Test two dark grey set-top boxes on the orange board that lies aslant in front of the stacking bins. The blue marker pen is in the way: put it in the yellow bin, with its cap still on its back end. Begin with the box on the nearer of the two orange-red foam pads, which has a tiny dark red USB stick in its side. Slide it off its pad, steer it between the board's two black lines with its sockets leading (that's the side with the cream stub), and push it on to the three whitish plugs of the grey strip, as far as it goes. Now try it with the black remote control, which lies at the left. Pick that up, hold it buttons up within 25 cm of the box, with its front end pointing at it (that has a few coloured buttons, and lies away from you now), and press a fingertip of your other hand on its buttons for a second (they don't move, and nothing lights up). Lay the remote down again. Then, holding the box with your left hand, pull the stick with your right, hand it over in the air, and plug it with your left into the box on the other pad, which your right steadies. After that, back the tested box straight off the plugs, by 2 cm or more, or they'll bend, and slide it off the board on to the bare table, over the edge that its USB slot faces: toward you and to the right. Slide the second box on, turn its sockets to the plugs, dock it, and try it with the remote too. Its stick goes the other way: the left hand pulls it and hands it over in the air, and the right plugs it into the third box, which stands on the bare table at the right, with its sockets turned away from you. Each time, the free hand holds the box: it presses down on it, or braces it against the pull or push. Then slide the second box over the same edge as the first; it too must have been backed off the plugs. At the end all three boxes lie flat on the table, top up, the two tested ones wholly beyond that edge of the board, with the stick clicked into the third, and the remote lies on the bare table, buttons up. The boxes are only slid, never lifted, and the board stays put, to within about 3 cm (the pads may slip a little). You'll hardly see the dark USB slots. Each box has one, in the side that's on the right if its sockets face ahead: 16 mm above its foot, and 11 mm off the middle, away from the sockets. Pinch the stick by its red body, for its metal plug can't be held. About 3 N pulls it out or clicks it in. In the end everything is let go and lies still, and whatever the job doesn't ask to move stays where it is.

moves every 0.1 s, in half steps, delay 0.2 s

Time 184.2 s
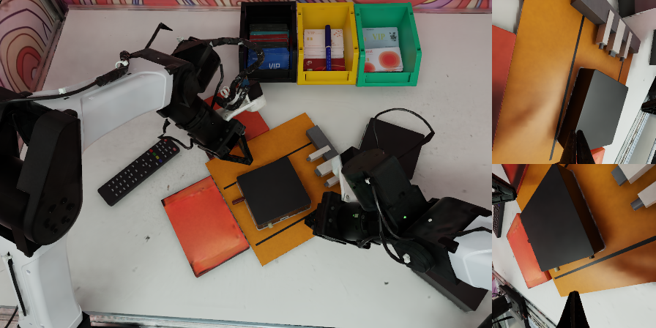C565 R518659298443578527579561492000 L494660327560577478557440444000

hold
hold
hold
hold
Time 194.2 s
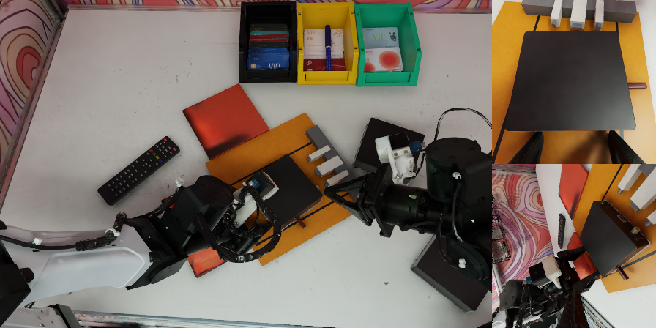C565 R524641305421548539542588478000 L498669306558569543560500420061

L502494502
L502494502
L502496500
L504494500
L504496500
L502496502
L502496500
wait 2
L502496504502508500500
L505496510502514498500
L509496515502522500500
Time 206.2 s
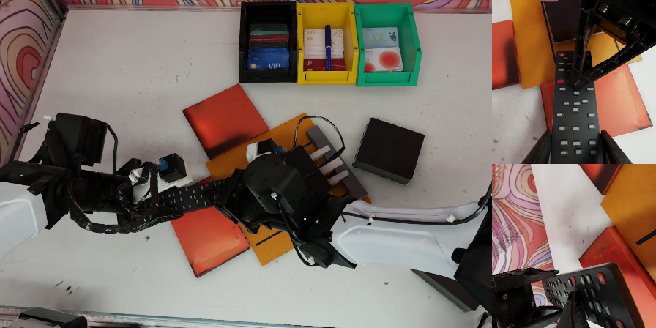C565 R475654309421549537544587478000 L463654305562577517527500404045

R511532487491498489500 L511486507505502492490
R511532489493498488500 L511486507503502492490
R511532489493498488500 L511486507503502492490
R511530489493498490500 L511486507505502492490
R511530489493498490500 L511486507505502492490
R511528489493498490500 L511486507503502492490
R509526491493500490500 L511486507503502492490
R509526491493500490500 L511486507503502492490
R509526491493500490500 L511488507504502494490
R509526491493498490500 L510488505504502494490
R509526489493498492500 L511488507504502494490
R507514491496498494500 L508490505504502494490
R508502495 L506494504502500496490
R504482498498500498500 L504496500
R502464502500498502500 L502498498498500498490
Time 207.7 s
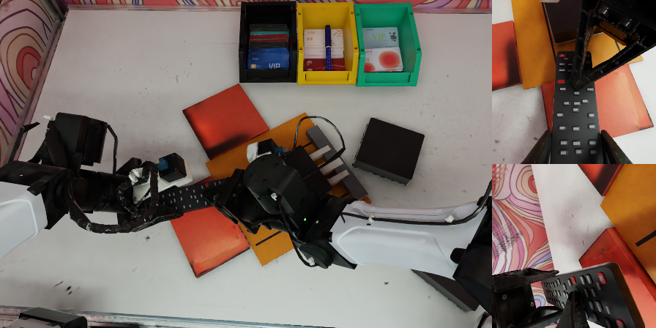C565 R475654309422549537544587478000 L463654306562576517527500404045

R500458502502498504500 L500502498
R496454504502498506500 L496506496496498502490
R506452504502498506500 L479506494496498504490
R514446503504498506500 L465506489496498506490
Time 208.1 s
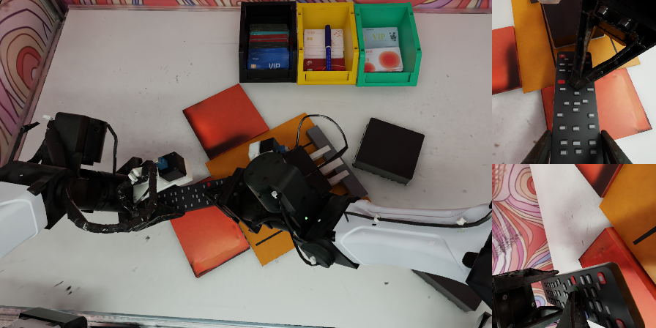C565 R476652309423551538546586477000 L464653306565574517526500403045

R540442503494494502500 L442512502498488504490
R566446503486490497500 L417522516499476508490
R591466513467482488500 L397538540501460508490
R600478523453476484500 L390552552499452508490
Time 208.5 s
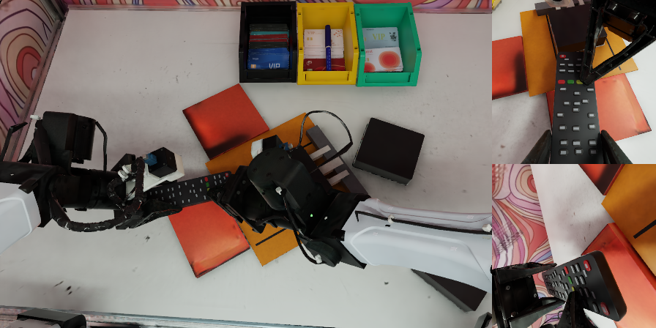C565 R480649308423555533548584474000 L461650309570567523530502405045

R591460539451472488500 L389576550491446509490
R576436552456470495500 L393600542479442508490
R572440551456468495500 L407618523470446506490
R577450540453466493500 L419622512466450507490
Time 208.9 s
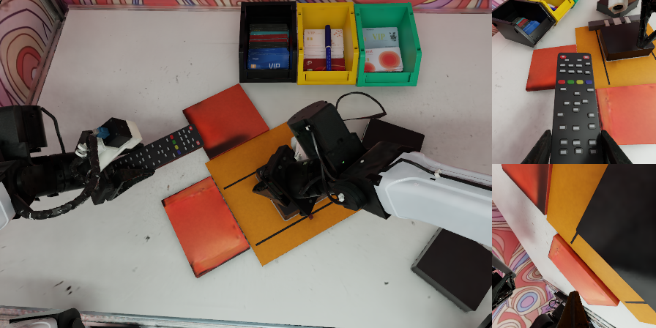C565 R499653314433574509563562453000 L447647324569555547550511414045

R574452545458468495500 L437630493465458509490
R570448551462472499500 L450636480461466511490
R558450554474476504500 L461634467461472513490
R550452552482480505500 L467628460461476515490
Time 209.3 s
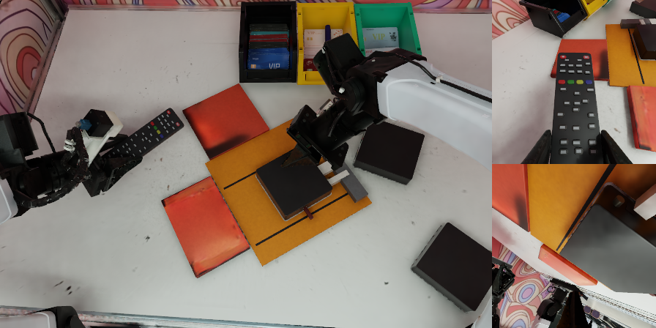C565 R511653325441578480574541446000 L441654331565551556561508421045

R537456537490484507500 L469616456461478517490
R526456530496488506500 L471610456461478519490
R515458519503494508500 L470602454461478519490
R507458517509498509500 L470598450459480519490
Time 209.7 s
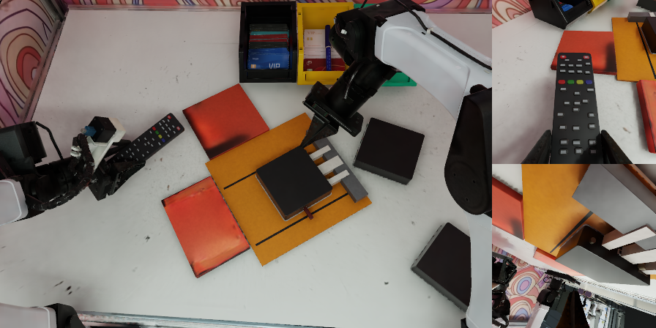C565 R518653331446576464579532448000 L440659332565550557563507422045

R505460520513500509500 L472596448457480517490
R502462526515502511500 L472596448457480517490
R500464530517504511500 L472594448457480517490
R499466534517504511500 L472594448457480517490
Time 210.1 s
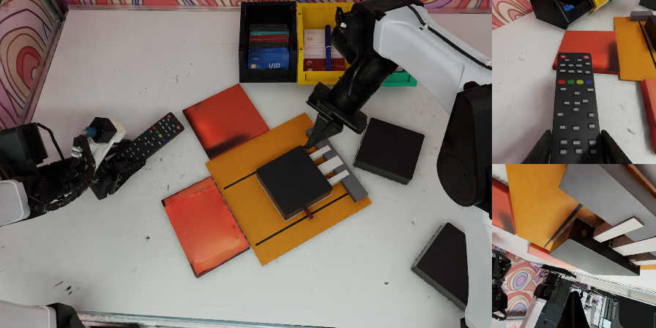C565 R519652329447575459581529449000 L440660332565550558563508423045

R498468530517504511500 L472586452459480519490
R496472524515502509500 L469572464465482521490
R495480512511502507500 L470556476474482522490
R495482508508500505500 L471544486479484520490
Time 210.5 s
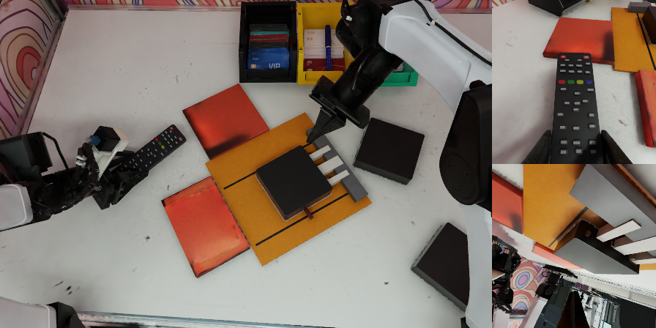C565 R520650332445575463579533449000 L440666327564555554564500423045

R494482506508500503500 L475534490485488517490
R496486504 L478524496489490515490
R498492502 L482516501495492512490
L486510503497494510490
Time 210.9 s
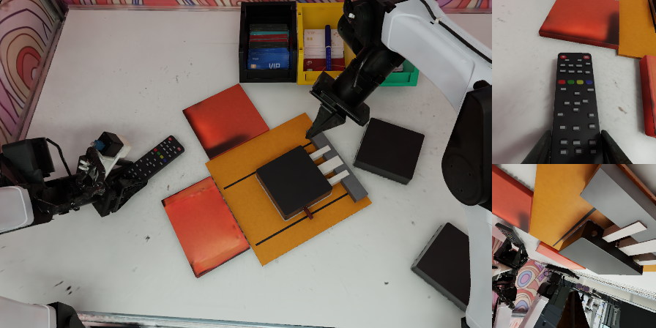C565 R519648333443575465578537450000 L438670325559562552567497426045

L488508505499496508490
L488508505499496508490
L488506505499496508490
L490506505498496506490
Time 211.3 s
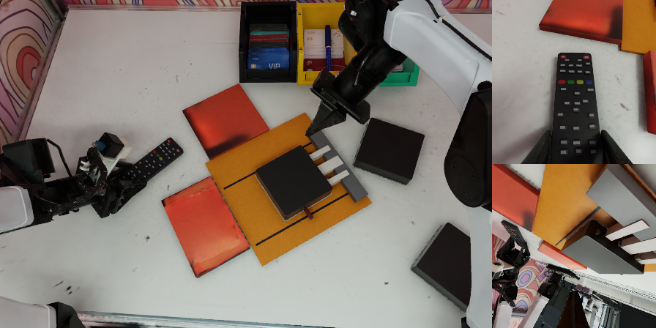C565 R519648334443575466578538450000 L438671325559562552568497426045

L490506505498496506490
L490506503498496506490
L490506503498496506490
L490506503500498506490
L492504503
L494502502
L496502500
hold
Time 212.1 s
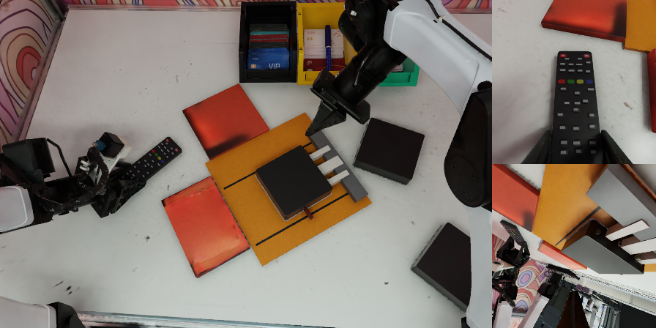C565 R519648334443575466578538450000 L437671325557563552569498427045

hold
hold
L500502498500500502527
L500502498500500500527
L502500498498500498520
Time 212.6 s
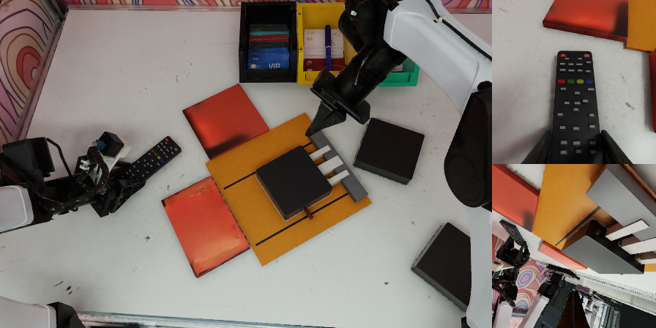C565 R519648334443575466578537450000 L437671326556564553569500427051

L509500491496502494500
L509500491498502494500
L509500491498502494500
R498502496 L511486489496502494500
R494502494 L511472485493502492500
R491502493 L513436487496500494500
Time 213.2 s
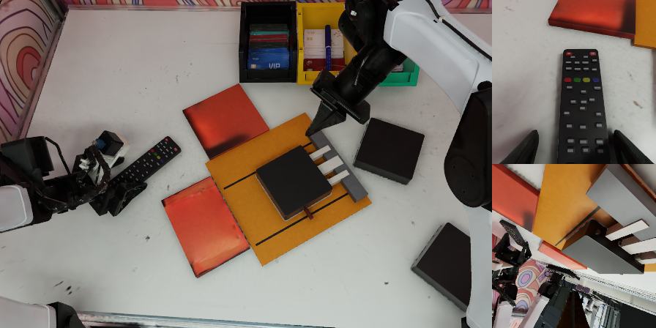C565 R519648334443575466578537450000 L435671326554565554570501428071

R489498493 L518400495500500494500
R485496489500500502500 L541394485497480488500
R481492489 L564406471489460483500
R477490486 L592440441478442480500
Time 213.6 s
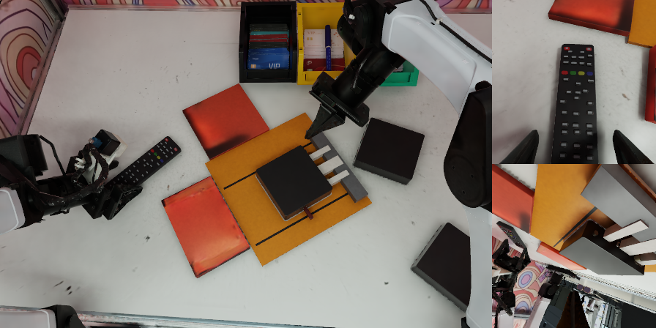C565 R519649333443575465578536449000 L434663324548570553574501432071

R471490484 L595466427472426476500
R466490480500500506500 L593476425472418476500
R465490483500500506500 L587474427474414474500
R465492485501500508500 L591474427474414472500
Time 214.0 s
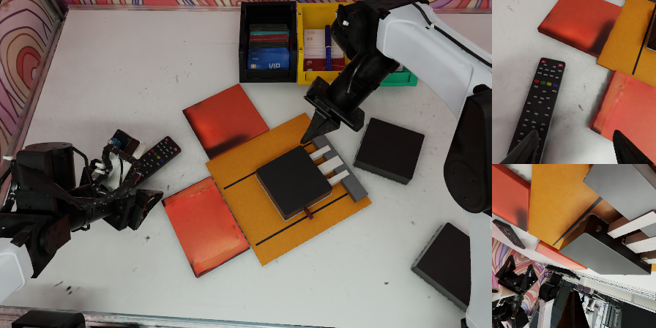C565 R516649330444575465579535449000 L451656311537575556587495450071

R467494484501500508500 L593474425472414470500
R471496486501500508500 L601460434476416470500
R473496490503502508500 L610452440480418469500
R473498492503502508500 L615458451480422471495
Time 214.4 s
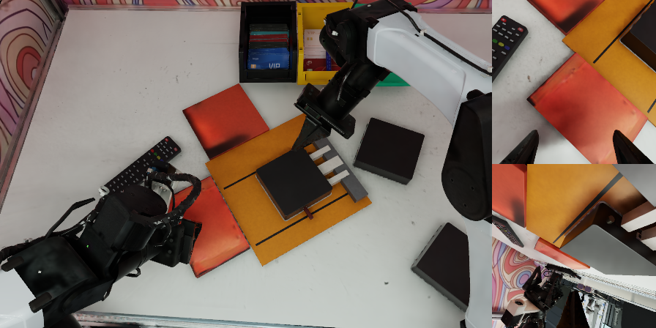C565 R512650327443574464579535449000 L469656295524582552596487477071

R473500492502502506500 L617466461480424475495
R475502494502500506500 L625470481482428475482
R477504494502500506500 L630476492480434477485
R484506497503500508500 L634482500478440478477
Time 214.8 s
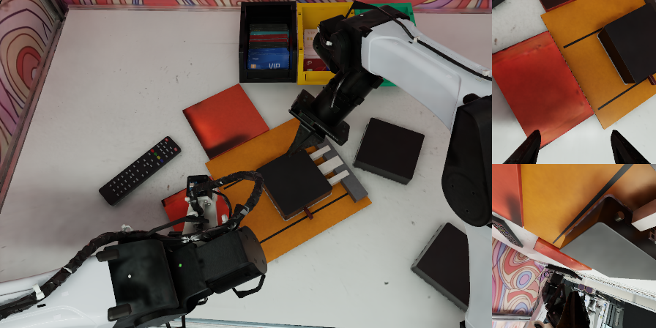C565 R510652326443574464578535449000 L488652288510586550598483509060

R486506499503500508500 L640486499478446478485
R486506501503500508500 L624494497479456482481
R488508501502500506500 L604502492477464484488
R488506501502500506500 L570524495477474488493
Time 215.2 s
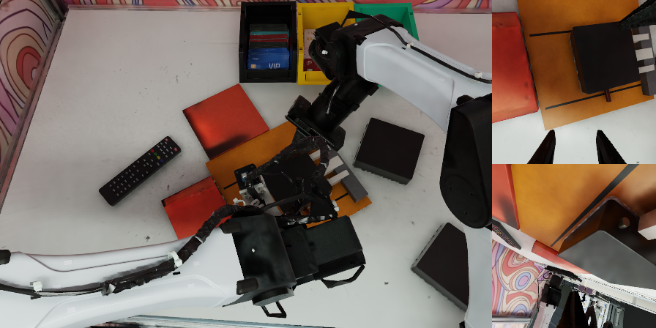C565 R509654325443574465578536449000 L511651293503588548591478536032

R488506499 L548542500479480490500
R488504499 L531556506481488491500
R490504499 L523558514485492489500
R490504499 L525544514487496485500
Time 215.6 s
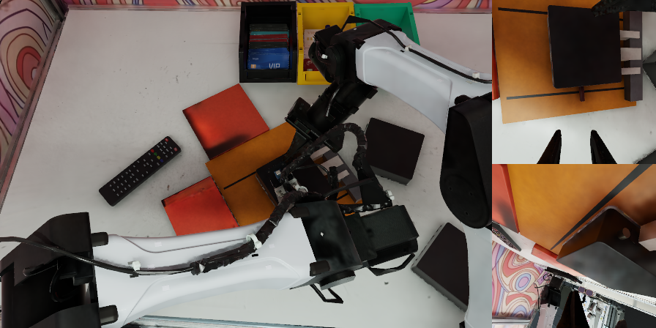C565 R509656325442574465578537449000 L518657295497590544587480546026

R490504499 L529534506489500485500
R490502499 L528524494489502487500
R490500497 L525518486487504489500
R490500497 L523512482487504489500
